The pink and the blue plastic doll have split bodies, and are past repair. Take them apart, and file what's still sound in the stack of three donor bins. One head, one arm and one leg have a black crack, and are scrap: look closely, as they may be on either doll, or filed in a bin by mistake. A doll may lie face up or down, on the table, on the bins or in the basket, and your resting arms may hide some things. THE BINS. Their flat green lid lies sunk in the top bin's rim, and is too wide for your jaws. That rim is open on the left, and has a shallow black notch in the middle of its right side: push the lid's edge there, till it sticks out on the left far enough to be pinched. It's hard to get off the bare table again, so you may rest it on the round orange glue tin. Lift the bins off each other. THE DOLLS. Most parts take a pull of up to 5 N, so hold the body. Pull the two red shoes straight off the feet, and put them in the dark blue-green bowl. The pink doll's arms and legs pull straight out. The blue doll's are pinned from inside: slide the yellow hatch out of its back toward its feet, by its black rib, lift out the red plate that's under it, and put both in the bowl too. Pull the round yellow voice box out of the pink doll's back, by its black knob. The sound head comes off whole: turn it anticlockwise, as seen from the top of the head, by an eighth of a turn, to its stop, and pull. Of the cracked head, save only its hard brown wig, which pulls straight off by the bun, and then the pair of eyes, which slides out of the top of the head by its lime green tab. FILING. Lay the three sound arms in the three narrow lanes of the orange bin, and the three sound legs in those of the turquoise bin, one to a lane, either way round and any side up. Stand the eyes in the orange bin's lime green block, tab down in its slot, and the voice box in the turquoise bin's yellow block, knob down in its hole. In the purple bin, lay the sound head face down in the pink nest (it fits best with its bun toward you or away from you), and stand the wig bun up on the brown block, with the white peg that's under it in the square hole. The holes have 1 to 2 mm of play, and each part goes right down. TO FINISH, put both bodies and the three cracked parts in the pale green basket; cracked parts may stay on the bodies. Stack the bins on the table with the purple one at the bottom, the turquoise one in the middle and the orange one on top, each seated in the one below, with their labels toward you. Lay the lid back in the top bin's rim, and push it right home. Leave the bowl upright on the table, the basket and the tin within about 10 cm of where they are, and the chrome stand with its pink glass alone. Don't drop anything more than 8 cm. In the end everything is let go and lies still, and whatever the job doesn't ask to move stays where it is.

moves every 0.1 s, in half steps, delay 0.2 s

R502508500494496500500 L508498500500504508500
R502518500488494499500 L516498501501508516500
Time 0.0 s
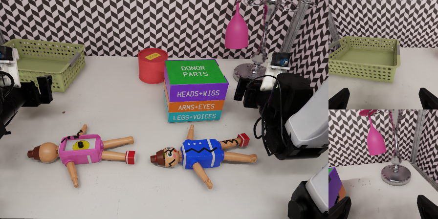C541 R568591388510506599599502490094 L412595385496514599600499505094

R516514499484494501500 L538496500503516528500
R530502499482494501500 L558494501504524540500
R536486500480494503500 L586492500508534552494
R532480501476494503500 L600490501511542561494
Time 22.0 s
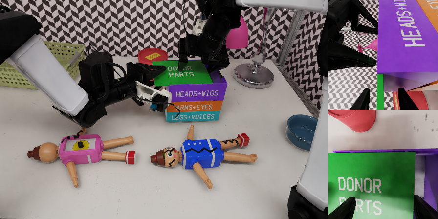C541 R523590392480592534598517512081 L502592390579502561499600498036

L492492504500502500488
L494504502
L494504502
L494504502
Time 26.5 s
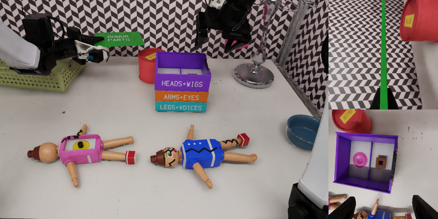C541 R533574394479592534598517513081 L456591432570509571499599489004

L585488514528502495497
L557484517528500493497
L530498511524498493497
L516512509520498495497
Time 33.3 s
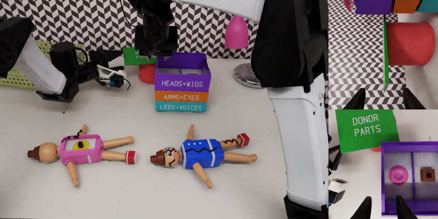C541 R497584397500585552600500501036 L467601426573501568500600498050

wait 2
R494508510
R491518520502498502500
R491532526
R497542528
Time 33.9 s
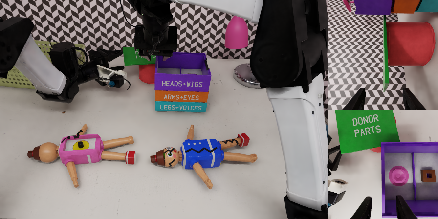C541 R496584398500585553600500501036 L467601426573501568500600498050

R499548526
R507554524496498498500
R511550521494498496500
R511542515494498496500
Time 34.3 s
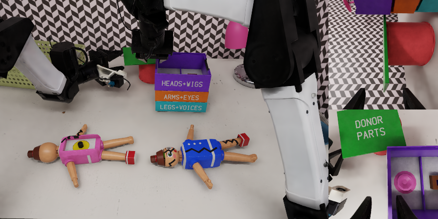C541 R494588401499584554600501500036 L467601426573501568500600498050

R508530506494496498500
R506520502496496498500
R508516500
R508518500496496498500
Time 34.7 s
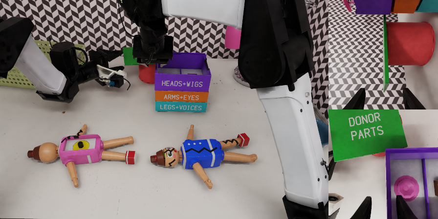C541 R494592403500584554600500500036 L467601426573501568500600498050

R508518498496496498500
R508518498494496498500
R508514498
R504506500
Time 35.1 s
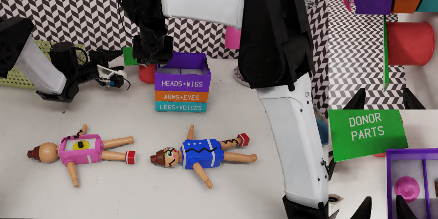C541 R495593403500585553600499501036 L467601426573501568500600498050

R502506498
R500504496
R498504496
hold
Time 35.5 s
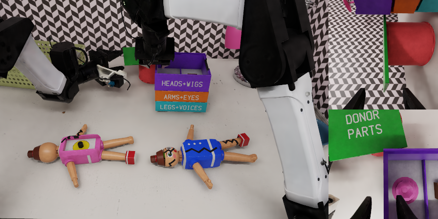C541 R495594403500585552600499502036 L467601426573501568500600498050

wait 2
R504502500
R506502500
R506502500
R506500500
R504498502502500500464
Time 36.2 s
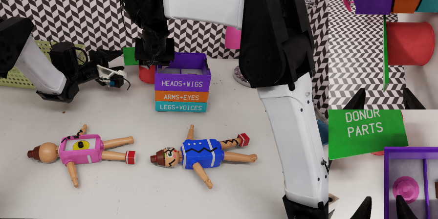C541 R495595403500586551600499502036 L467601426573501568500600498050

R504496502502500500464
R504496502502500502487
R500494502502500502495
R500496502502500502495
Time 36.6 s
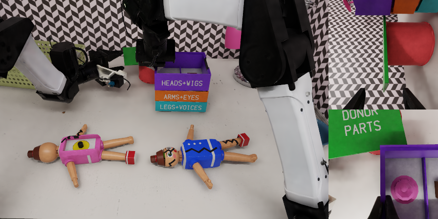C541 R496595403501586551600498501006 L467601426573502568500600498050

R500496502502500502495
R500496502
R500496502
R500496502
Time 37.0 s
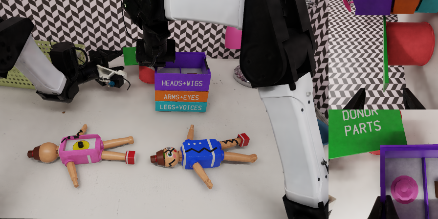C541 R496595403500586551600499502006 L467601426573502568500600498050

R500496502
R500496502
R500496502
R500496502
R500496502
R500496502
R500496502
R500496502
hold
R498496502
hold
R498496502
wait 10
R502494498500500498495
R504492496498500498495
R504482496
R504472496
R502466496
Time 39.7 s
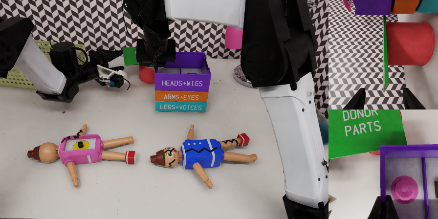C541 R496595403499586551600500502006 L467601426573502568500600498050

R504468494
R506474492498500494495
R508482492496498494495
R527486481496498492495
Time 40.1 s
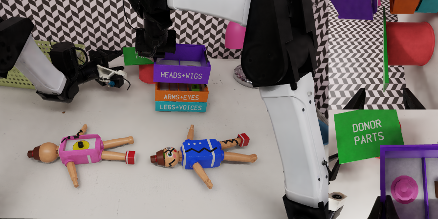C541 R495587404496584554600503502006 L467601426573502568500600498050

R543482474496498492495
R570472461496496492495
R590450452498496496495
R606428449504496500495
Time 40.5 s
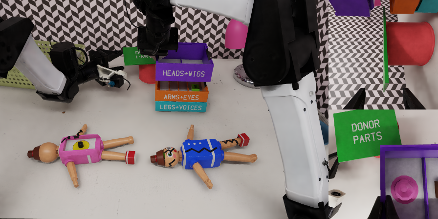C541 R499588402498587550600500504006 L467601426573502568500600498050

R612420451508494502495
R614438455510492502495
R612460461510492500495
R607496473510492500495
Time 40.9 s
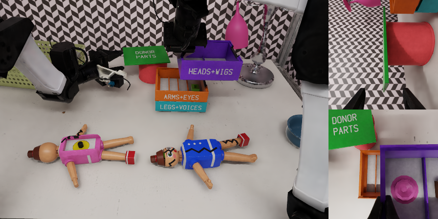C541 R518578395497586551600501504006 L467601426573502568500600498050

R603520485510494500495
R586554500510494500495
R570574511508496500495
R539584522508494500495
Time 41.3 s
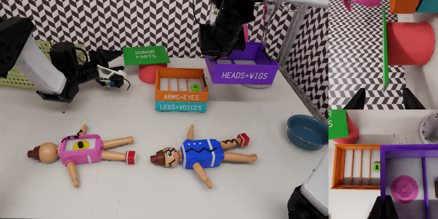C541 R538582390498586552600501503006 L467601426573502568500600498050

R519584527508494500495
R501568532510494502495
R494562536510496502495
R493562528506498500495
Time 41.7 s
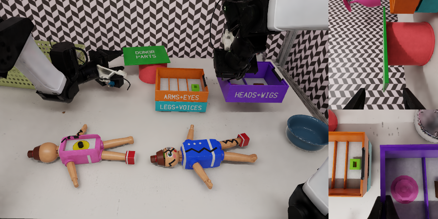C541 R545597392497586551600501504006 L467601426573502568500600498050

R495564518
R498562506
R498560500500500498495
R498546498
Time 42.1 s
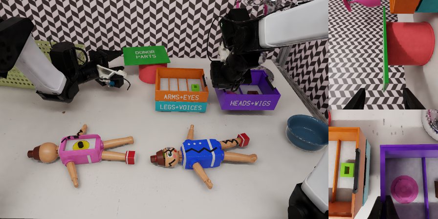C541 R545607394497585552600501505006 L467601426573502568500600498050

R498534500
R498522500
R498516500
R498514500
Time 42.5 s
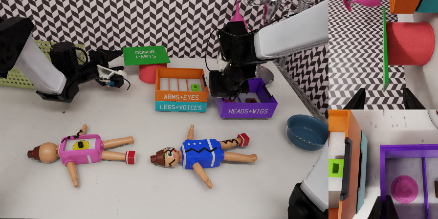C541 R545612394497585552600501505006 L467601426573502568500600498050

R500516496
R500516494
R500514494
R500508496496500498514
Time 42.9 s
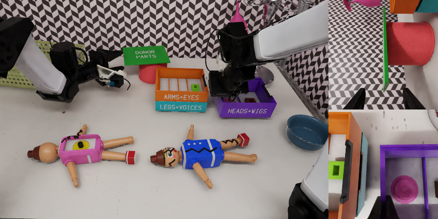C541 R545612394496585553600501505006 L467601426573502568500600498050

R500502498498500498512
R500500500500500498509
hold
R500502496
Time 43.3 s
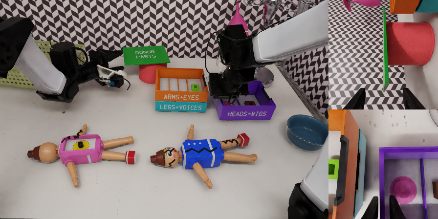C541 R545613394497585553600500505017 L467601426573502568500600498050

R500504494
R500504494
R500504494
R500504494
R500504496
R500504496
R500502496
hold
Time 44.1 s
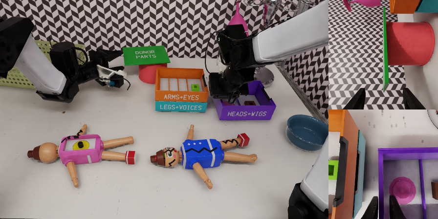C541 R545613394498585553600500505017 L467601426573502568500600498050

hold
hold
hold
hold
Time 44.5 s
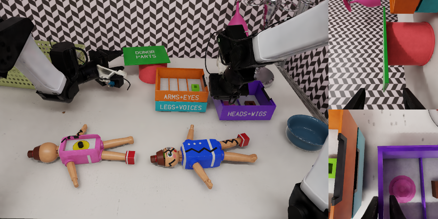C541 R546613394498586552600499505017 L467601426573502568500600498050

R500494494496500500500 L492496494
R503490488492500500500 L487492487500498496500
R500464494496500502500 L463494474492488492500
R496438504 L446494462485478485500
R494430510506500504500 L442494445471464477500
R494430510508500504500 L449492438461452468500
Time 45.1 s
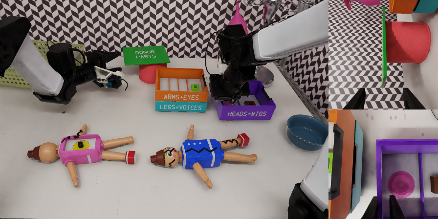C541 R546612392499588548600498505017 L463602422571504571502600492050

R496450504508500504500 L475492437454444460500
R496466500506500504500 L495492444448440458500
R496474500 L518500451444438455500
R496474502506500504500 L518514455438436455500
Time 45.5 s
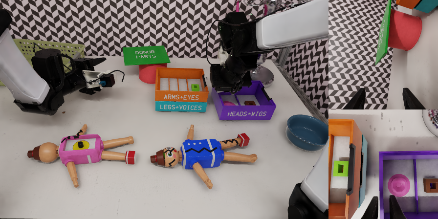C541 R545607394499587549600499505017 L457601413554511583518596476050

R496474504506500504500 L516524459436434457494
R496474504506500504500 L514536459434432459494
R496476504506500504500 L518536461436434463495
R498480506 L522528467440434463500
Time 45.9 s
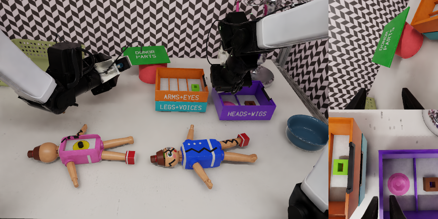C541 R546606393499587549600499505017 L465597405533526591548578460045

R498488504 L523518471444436465500
R498498502 L521518469445438467500
L522520465445440469500
L522524463445442469500
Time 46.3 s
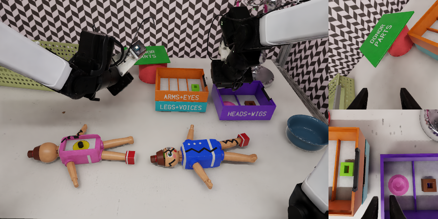C541 R545603394497586551600500505017 L473596401515545588572556459043

L524532461443444471494
L526550459441446475494
L530564457439448477495
L532566455437448479500
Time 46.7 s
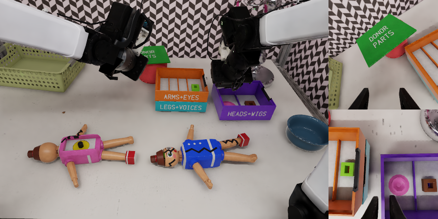C541 R545603394497586551600500505017 L481589400506559580591531471038

L538558464443452479500
L541552468447454480500
L539554472455464482500
L535558476461470486500
